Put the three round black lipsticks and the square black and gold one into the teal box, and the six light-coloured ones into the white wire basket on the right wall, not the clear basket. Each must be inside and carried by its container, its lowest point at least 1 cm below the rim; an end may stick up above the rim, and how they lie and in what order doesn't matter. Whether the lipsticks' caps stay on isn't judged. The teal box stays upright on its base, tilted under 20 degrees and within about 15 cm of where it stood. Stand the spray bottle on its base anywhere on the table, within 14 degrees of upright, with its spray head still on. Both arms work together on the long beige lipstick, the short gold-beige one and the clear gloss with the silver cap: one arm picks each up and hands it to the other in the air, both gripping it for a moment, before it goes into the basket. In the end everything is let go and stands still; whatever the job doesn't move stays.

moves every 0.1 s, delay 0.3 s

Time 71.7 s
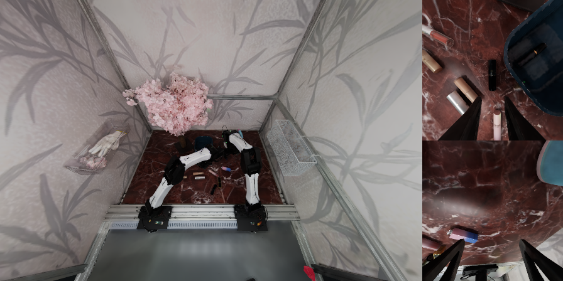C551 R548707375518598493593485533092 L488709362465590524557500582038

R497498494503528505460
R496499494503529506464
R496499494502529506485
R496499494502529505492
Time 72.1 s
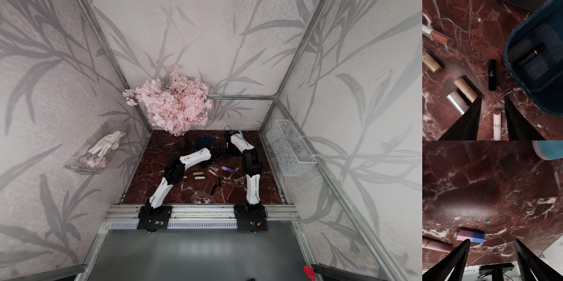C551 R548707373512599491599489508053 L488709362465590524557500582038

R496499495502529505500
R496499495501529505500
R496499495500529505500
R496499495500529505500
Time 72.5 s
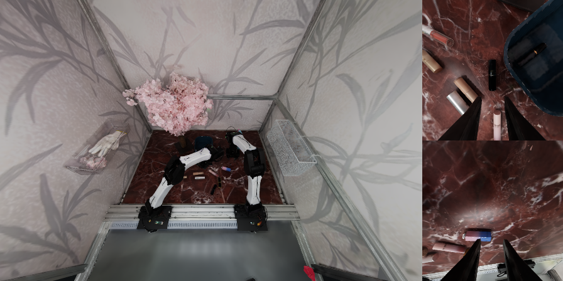C551 R548707370504599490598494481039 L488709362465590524557500582038

R496500494499529505500
R495499494499529505500
R495499495499529505500
R496499494498529504500
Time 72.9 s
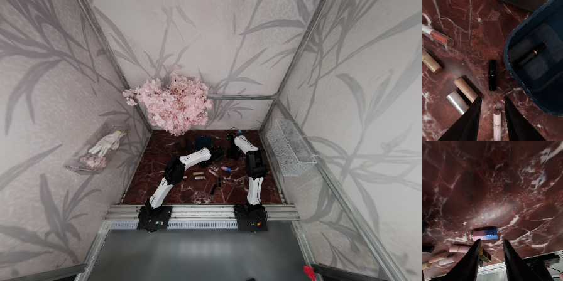C551 R547707368497599489589498455039 L488709362465590524557500582038

R496499494498529504500
R496499495497529504500
R496499495497529505500
R496499495496529505500
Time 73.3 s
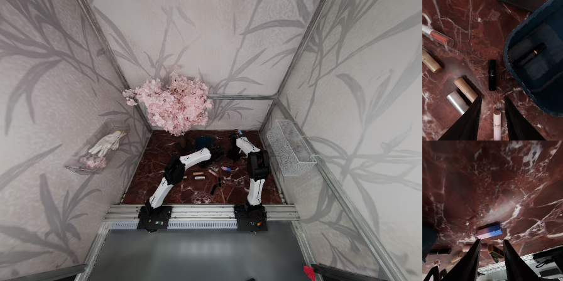C551 R546707365490599489573500432039 L488709362465590524557500582038

R496499494496529505500
R495498494495529505500
R495498494495528505500
R495498494494528505500
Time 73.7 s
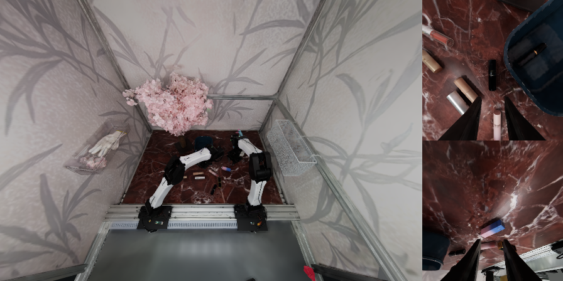C551 R545707363483598489552499414039 L488709362465590524557500582038

R496499494493528504500
R496499494493528504500
R495499493492528505500
R495499493492528505500
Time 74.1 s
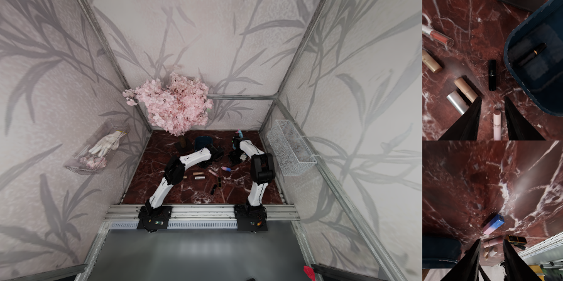C551 R544707361476597490527496404039 L488709362465590524557500582038

R495498493492528505500
R495498494491528505500
R495498494491528505500
R496499496493520504500
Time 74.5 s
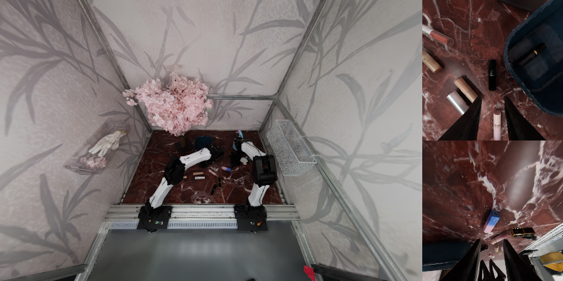C551 R544707358469595490501490401039 L488709362465590524557500582038

R497500498495512502500
R498500500497506501500
R499500500498503501500
hold
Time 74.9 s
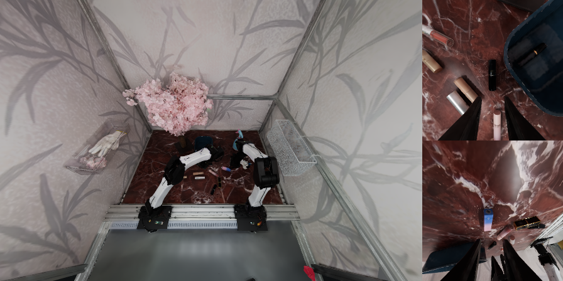C551 R543706356464593491480483403039 L488709362465590524557500582038

hold
hold
hold
R500509501 L499507502
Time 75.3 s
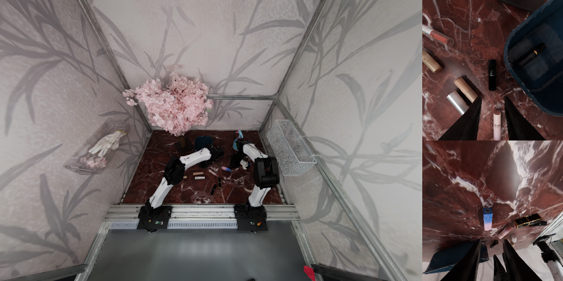C551 R543706357463593491478482404039 L488709362465590524557500582038

R500517502499499500500 L499516503500499500500
R500526502 L498523504
R500531500498498500500 L499525506500498499500
R500526500 L500521506
